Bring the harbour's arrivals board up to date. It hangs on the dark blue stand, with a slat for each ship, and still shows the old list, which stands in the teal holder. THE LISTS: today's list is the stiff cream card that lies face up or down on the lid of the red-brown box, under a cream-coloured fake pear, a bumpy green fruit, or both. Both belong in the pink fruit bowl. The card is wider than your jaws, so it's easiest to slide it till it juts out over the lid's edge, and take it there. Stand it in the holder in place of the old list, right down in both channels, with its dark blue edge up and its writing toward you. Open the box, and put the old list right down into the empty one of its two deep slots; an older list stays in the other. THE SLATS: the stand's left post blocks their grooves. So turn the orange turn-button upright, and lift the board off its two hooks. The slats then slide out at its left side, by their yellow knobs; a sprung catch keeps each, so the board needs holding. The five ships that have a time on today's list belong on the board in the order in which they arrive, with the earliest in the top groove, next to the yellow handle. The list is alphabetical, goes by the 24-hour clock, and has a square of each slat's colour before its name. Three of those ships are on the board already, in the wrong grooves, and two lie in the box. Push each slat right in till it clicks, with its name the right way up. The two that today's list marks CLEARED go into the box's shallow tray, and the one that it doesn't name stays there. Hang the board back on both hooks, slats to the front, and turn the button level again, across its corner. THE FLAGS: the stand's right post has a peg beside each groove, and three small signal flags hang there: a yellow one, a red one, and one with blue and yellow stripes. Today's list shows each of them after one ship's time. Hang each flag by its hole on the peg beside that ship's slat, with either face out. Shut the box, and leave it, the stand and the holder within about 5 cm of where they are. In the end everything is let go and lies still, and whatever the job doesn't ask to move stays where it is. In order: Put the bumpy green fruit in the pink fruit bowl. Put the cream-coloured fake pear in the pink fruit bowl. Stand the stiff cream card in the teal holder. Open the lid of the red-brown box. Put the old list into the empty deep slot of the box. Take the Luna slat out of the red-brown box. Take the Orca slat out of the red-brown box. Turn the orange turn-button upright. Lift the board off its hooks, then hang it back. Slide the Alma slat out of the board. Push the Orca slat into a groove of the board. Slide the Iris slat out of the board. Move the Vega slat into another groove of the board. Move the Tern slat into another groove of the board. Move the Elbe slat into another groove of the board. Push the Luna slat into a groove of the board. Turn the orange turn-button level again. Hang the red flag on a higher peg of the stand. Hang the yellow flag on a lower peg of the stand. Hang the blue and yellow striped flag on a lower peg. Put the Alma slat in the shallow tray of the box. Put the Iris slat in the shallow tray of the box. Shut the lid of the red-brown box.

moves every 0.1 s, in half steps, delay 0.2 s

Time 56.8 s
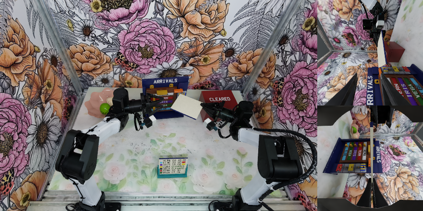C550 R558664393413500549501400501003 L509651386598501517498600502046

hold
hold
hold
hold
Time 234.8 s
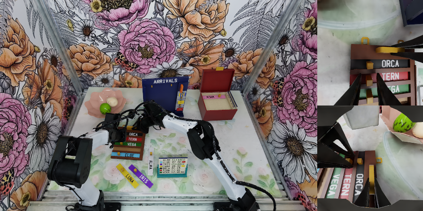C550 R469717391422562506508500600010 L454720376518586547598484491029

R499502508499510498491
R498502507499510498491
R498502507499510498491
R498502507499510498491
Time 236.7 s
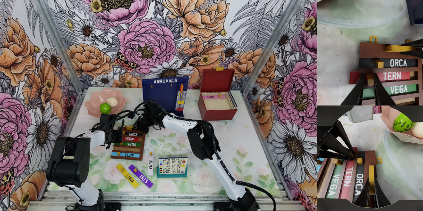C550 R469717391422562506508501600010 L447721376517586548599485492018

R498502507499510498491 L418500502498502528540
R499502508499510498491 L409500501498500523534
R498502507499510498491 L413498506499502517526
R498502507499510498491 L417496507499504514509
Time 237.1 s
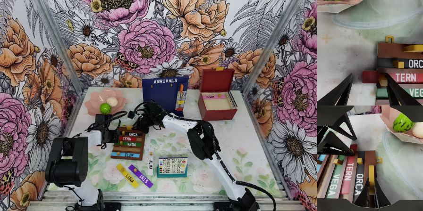C550 R469717391422562506508501600010 L437722376506587549600497493073

R499502508499510498491 L431496509498506513500
R498502507499510498491 L441496508498506510500
R498502507499510498491 L461498504496506508500
R499502508499510498491 L474498501498506507500
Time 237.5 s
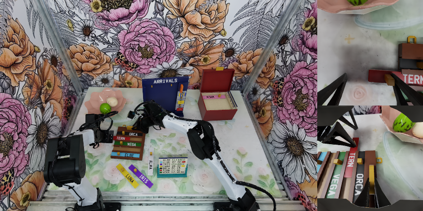C550 R469717391422562506508501600010 L427722377501587549600502494090

R498502507499510498491 L483498501497504505500
R498502507499510498491 L484498500497502505500
R498502507499510498491 L484498500
R498502507499510498491 L484498500
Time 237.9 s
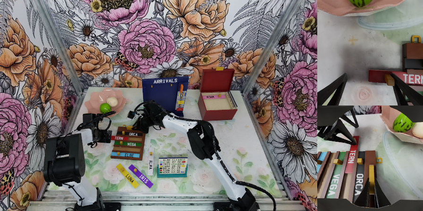C550 R469717391422562506508501600010 L424721377501587550600503492090

R498502507499510498491 L486498499498500504460
R498502507499510498491 L489500499498500501460
R498502507499510498491 L496498501500500500460
R498502507499510498491 L500496503501500502460
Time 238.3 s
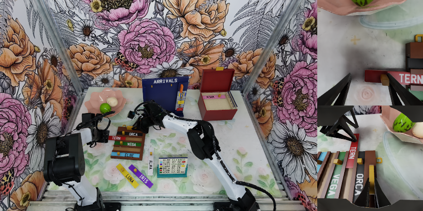C550 R469717391422562506508501600010 L422721377500588548600505491062

R498502507499510498491 L497496503501500502460
R499502508499510498491 L500496503503500500475
R498502507499510498491 L503498503502500499488
R498502507499510498491 L504498502502500499489
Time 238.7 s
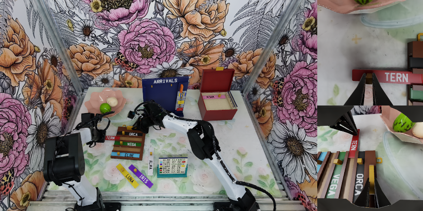C550 R469717391422562506508501600010 L421722377500588548599505491012

R499502508499510498491 L504498502502500499489
R498502507499510498491
R498502507499510498491
R498502507499510498491
R498502507499510498491
R498502507499510498491
R498502507499510498491
R498502507499510498491
R498502507499510498491
R498502507499510498491
R498502507499510498491
R499502508499510498491
R498502507499510498491
R498502507499510498491
R498502507499510498491 L488500502
R498502507499510498491 L477500504500500497490
R498502507499510498491 L465498506
R498502507499510498491 L451498507500502494490
R499502508499510498491 L447496511499504496490
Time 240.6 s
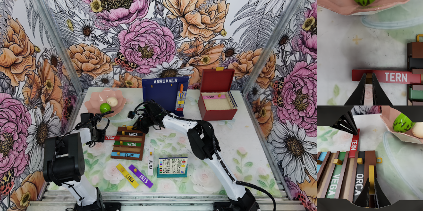C550 R469717391422562506508501600010 L421721377501587548600504492011

R498502507499510498491 L448494513498504494490
R498502507499510498491 L462484501496504495490
R498502507499510498491 L477476488496504495490
R498502507499510498491 L492486460495496494490
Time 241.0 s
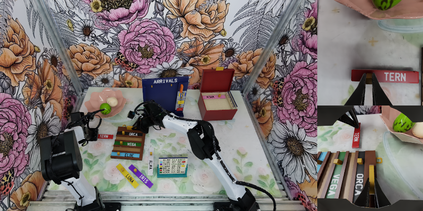C550 R469717391422562506508501600010 L411720379500587550600503496011

R498502507499510498491 L501488439496488495490
R498502507499510498491 L505488425499480496490
R498502507499510498491 L505496420499474496490
R499502508499510498491 L498500423497470497490
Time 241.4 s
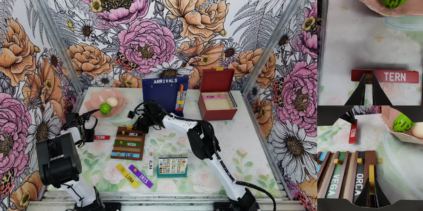C550 R469717391422562506508501600010 L409718374499587549600502499011

R498502507499510498491 L495502426497468497490
R498502507499510498491 L496506443499476498490
R498502507499510498491 L498512454499482498490
R498502507499510498491 L504516471499490498490
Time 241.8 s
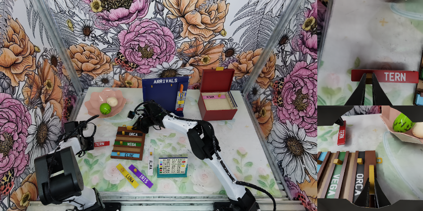C550 R469717391422562506508501600010 L410718361493588548599501513011

R498502507499510498491 L507516478
R499502508499510498491 L510510487
R498502507499510498491 L511504491
R498502507499510498491 L507500496
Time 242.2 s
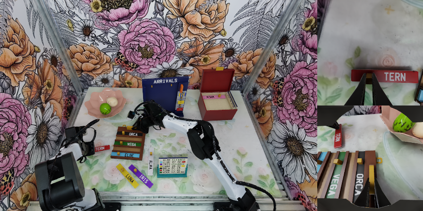C550 R469717391422562506508501600010 L411721356492588546598500518011

R498502507499510498491 L506498500
R499502508499510498491 L503498500
R498502507499510498491 L504498499
R498502507499510498491 L503498497
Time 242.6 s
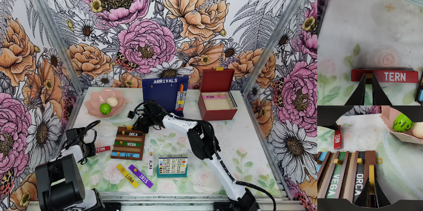C550 R469717391422562506508501600010 L412721355491588547598500519011

R499502508499510498491 L503498497
R498502507499510498491 L503500497
R498502507499510498491 L503500497
R498502507499510498491 L503502497
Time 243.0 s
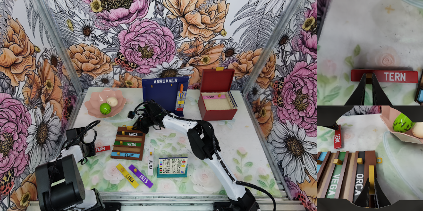C550 R469717391422562506508501600010 L412721355490588547598500519011

R498502507499510498491
R498502507499510498491
R498502507499510498491
R498502507499510498491
R498502507499510498491 L506500498
R498502507499510498491 L510500497
R498502507499510498491 L515500496500498500490
R498502507499510498491 L513500494
R498502507499510498491 L513500494
R498502507499510498491 L512500495500494500490
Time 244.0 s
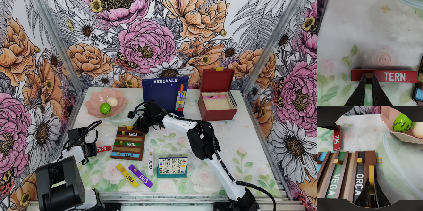C550 R469717391422562506508501600010 L414721355491587548598500518011

R498502507499510498491 L508500494499498498490
R498502507499510498491 L502502493497502500490
R498502507499510498491 L498500494497506500490
R498502507499510498491 L498500494498510501490
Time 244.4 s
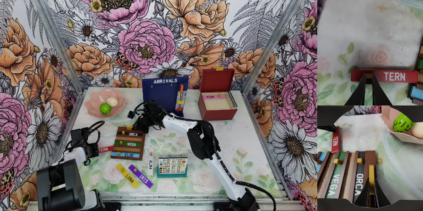C550 R469717391422562506508501600010 L416720355491587548598500519011

R498502507499510498491 L499498498498514501490
R498502507499510498491 L503498503500516500490
R498502507499510498491 L508498506499520498490
R498502507499510498491 L513498510499522498490
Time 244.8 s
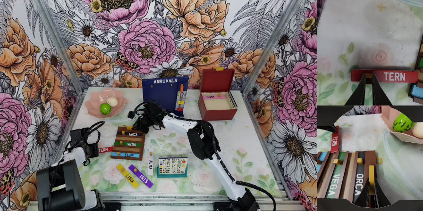C550 R469717391422562506508501600010 L416720354491587548599501517011

R498502507499510498491 L519500513497524497490
R498502507499510498491 L523502515496526495490
R498502507499510498491 L524504516496526495490
R498502507499510498491 L526504515495524494490
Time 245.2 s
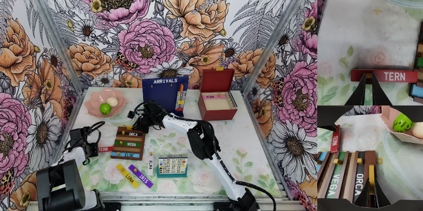C550 R469717391422562506508501600010 L416719356492586550599503511011

R498502507499510498491 L526504515496522495490
R499502508499510498491 L529504515495522494490
R498502507499510498491 L529506515495522494490
R498502507499510498491 L527504516496522493490
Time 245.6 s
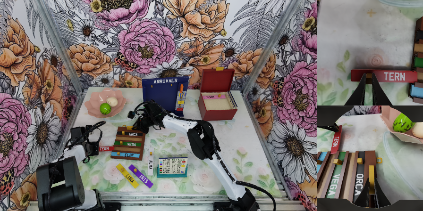C550 R469717391422562506508501600010 L417720358495587550600503504011

R498502507499510498491 L520504512498516494490
R498502507499510498491 L514502507498512494490
R498502507499510498491 L512502505497510497490
R498502507499510498491 L512502505497510497490
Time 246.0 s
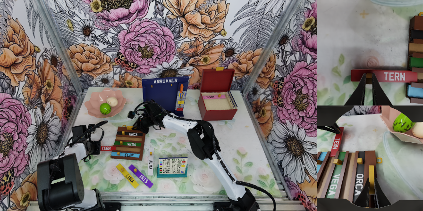C550 R469717391422562506508501600010 L419720359499587549600503498011

R498502507499510498491 L512502505497510497490
R498502507499510498491 L510502502497508497490
R499502508499510498491 L506502500497504497490
R499502508499510498491
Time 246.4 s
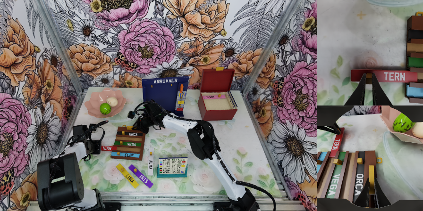C550 R469717391422562506508501600010 L420720360501587549600502495011

R498502507499510498491
R498502507499510498491
R498502507499510498491
R498502507499510498491
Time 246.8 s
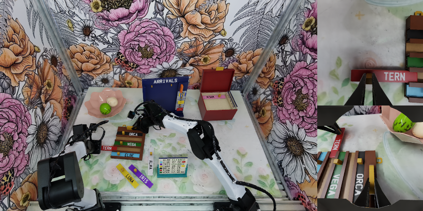C550 R469717391422562506508501600010 L420720360501587548600502494011

R498502507499510498491
R498502507499510498491
R498502507499510498491
R498502507499510498491
R498502507499510498491
R498502507499510498491 L506502500500502497514
R499502508499510498491 L511504504500502497508
R499502508499510498491 L531504503499502496506
R498502507499510498491 L541500508
R498502507499510498491 L552498508504496499500
R498502507499510498491 L558498503504494499500
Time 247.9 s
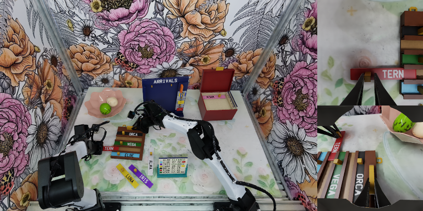C550 R469717391422562506508501600010 L424721360506589546600498490019

R498502507499510498491 L566500497505492496500
R499502508499510498491 L561500495505490496500
R498502507499510498491 L552496500506484498500
R498502507499510498491 L548496504507484499500
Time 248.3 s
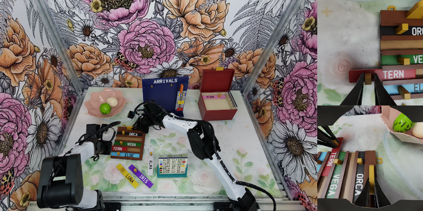C550 R469717391422562506508501600010 L437721359511589545599495485019

R498502507499510498491 L545498504507482502500
R498502507499510498491 L541498505507482502500
R498502507499510498491 L528500505507482502500
R499502508499510498491 L514500507508482504500
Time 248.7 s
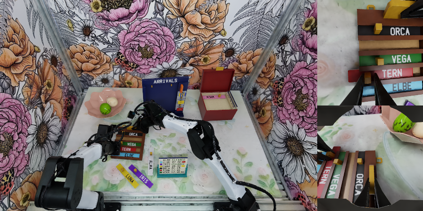C550 R469717391422562506508501600010 L447721359514589544598492485019

R498502507499510498491 L511498509508484504500
R498502507499510498491 L512498508508488504500
R498502507499510498491 L513498510507490502500
R498502507499510498491 L515498508508490501500
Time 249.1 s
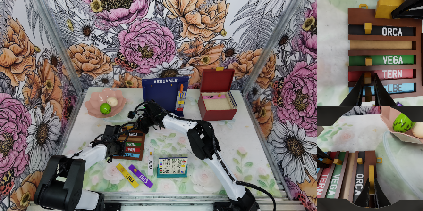C550 R469717391422562506508501600010 L453721358512589544599492488019

R498502507499510498491 L513498510507492499500
R498502507499510498491 L513498510506494498500
R498502507499510498491 L513498510506496495500
R498502507499510498491 L513498510506498495500
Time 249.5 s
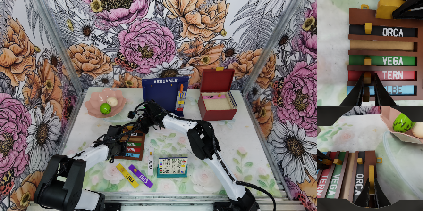C550 R469717391422562506508501600010 L453721358508589545599495491019

R498502507499510498491 L513498510506498495500
R499502508499510498491 L513498510506498495500
R498502507499510498491 L513498510506500495500
R498502507499510498491 L512498508506500495500
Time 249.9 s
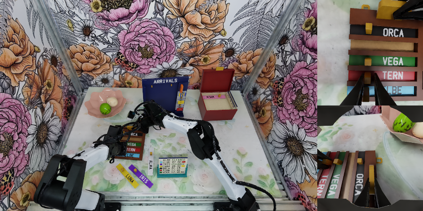C550 R469717391422562506508501600010 L453721358507589546600495493019

R498502507499510498491 L512498508506502495500
R498502507499510498491 L514498507506502495500
R498502507499510498491 L514498507505504496500
R498502507499510498491 L514498507505504496500
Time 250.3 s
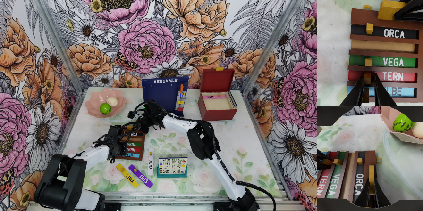C550 R469717391422562506508501600010 L453721358507588546600496494019

R498502507499510498491 L512496505503504495500
R498502507499510498491 L512496505503504495500
R499502508499510498491 L512496505503504495500
R498502507499510498491 L512496505503504495500
R498502507499510498491 L512498505503504495500
R498502507499510498491 L504490505503504495507
R498502507499510498491 L494484502503504495507
R498502507499510498491 L492468499505502496500
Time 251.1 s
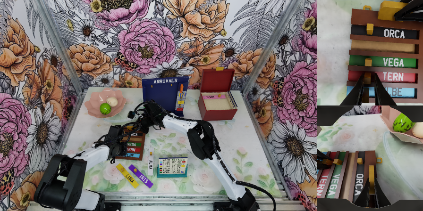C550 R469717391422562506508501600010 L453721358506588546600496494020

R498502507499510498491 L485452497
R498502507499510498491 L483444477
R498502507499510498491 L483444462504502502500
R499502508500510497491 L482460455
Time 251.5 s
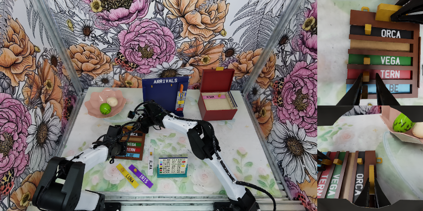C550 R469717391422562506508501600010 L454720358509588546600493494026

R498502507500510497491 L477484448498498507500
R498502507500510497491 L464510454492494515500
R498502507500510497491 L459518467490492516500
R499502508500510497491 L459508482496490517500
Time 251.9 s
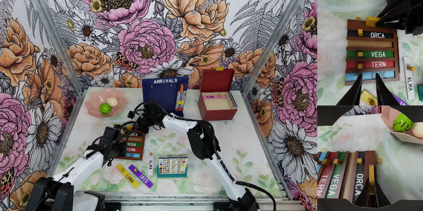C550 R469717391422562506508501600010 L457712353518585550598486488026

R499502508500510497491 L458504491497490515500
R498502507500510497491 L459502492499488517500
R498502507500510497491 L458502494499488517500
R499502508500510497491 L464500494500490516500
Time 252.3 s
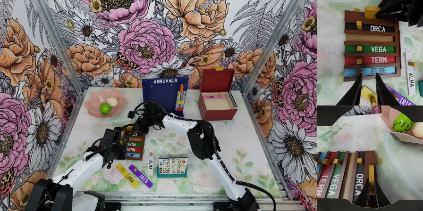C550 R469717391422562506508501600010 L457713351518586547598486488026

R498502507500510497491 L467500499500492513500
R498502507500510497491 L473502499499494511500
R498502507500510497491 L483504501499496508500
R498502507500510497491 L493502501
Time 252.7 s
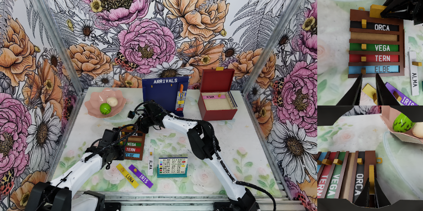C550 R469717391422562506508501600010 L454713350513587547599490491026

R499502508500510497491
R499502508500510497491
R498502507500510497491
R498502507500510497491
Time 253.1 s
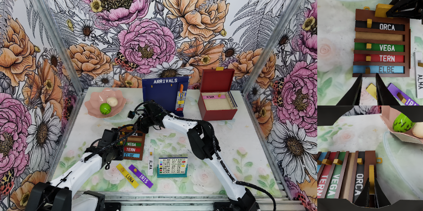C550 R469717391422562506508501600010 L452713350510587548599493492026

R498502507500510497491
R498502507500510497491
R498502507500510497491 L500508503
R499502508500510497491 L497514505
R498502507500510497491 L497522505
R498502507500510497491 L496522508
R499502508500510497491 L499516511
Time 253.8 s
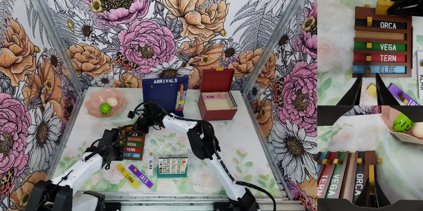C550 R469717391422562506508501600010 L452715349509588546599494492026

R499502508500510497491 L502510514506500498500
R498502507500510497491 L503508516507500496500
R498502507500510497491 L502508514505500496500
R498502507500510497491 L503510513505500496500
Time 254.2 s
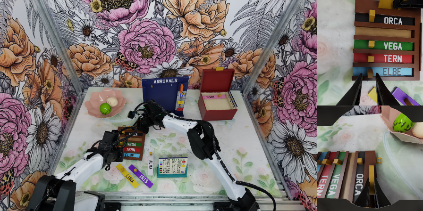C550 R469717391422562506508501600010 L451719349508589546600495492026

R498502507499510498491 L503512513
R499502508499510498491 L505508512505500496500
R498502507500510497491 L503502510
R498502507500510497491 L504498507
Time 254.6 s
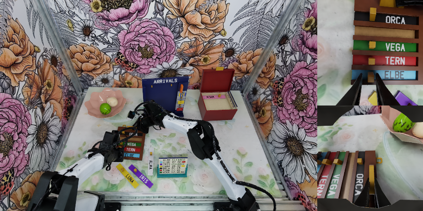C550 R469717391422562506508501600010 L451721350508588546600495492026

R498502507499510498491 L504496507
R498502507499510498491 L502498506
R498502507500510497491 L502498506
R498502507500510497491 L503498503
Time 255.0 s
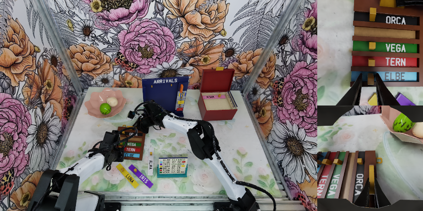C550 R469717391422562506508501600010 L451721351508588547600495492026

R499502508499510498491
R498502507499510498491
R498502507500510497491
R498502507500510497491
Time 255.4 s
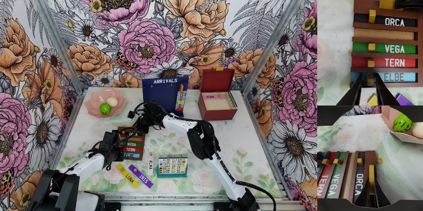C550 R469717391422562506508501600010 L451721351509588547599494492026

R498502507499510498491
R499502508499510498491
R498502507500510497491
R498502507500510497491 L493500501500500500492
R499502508499510498491 L487500500500500500492
R499502508499510498491 L483500501500500500495
R498502507500510497491 L482500500
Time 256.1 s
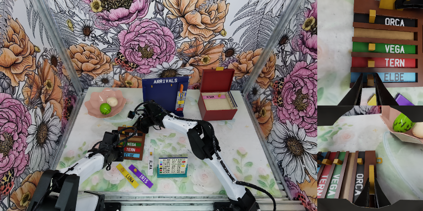C550 R469717391422562506508501600010 L451721351510588547599493492021

R498502507500510497491 L476500499
R498502507500510497491 L469500500
R498502507500508497491 L463500500501498507500
R498502507500508497491 L459502498501496510500
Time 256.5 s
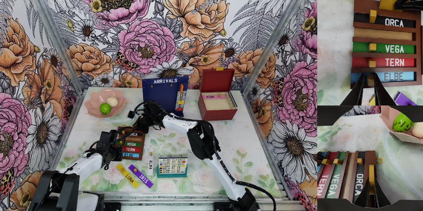C550 R469717391422562506509501600010 L450721352515587547599489490019

R501502507502506499491 L448502500500496516500
R502502506 L435502500501494520500
R504502505 L425502501501494523540
R504502505 L429500500498500523540
